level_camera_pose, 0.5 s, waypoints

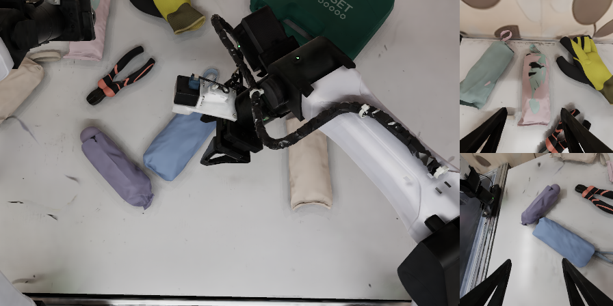R -34 600 154, -67 71 -24, 0 32 95, 76. L -293 632 391, 2 81 59, 100 -1 -1, 79. Camera 737, 0 98 21, 100 0 0
R491650288433571476500532595076 L427658348502581559600499499079

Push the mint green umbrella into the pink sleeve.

R491650288433571476499532595077 L427657348502580560600499499080
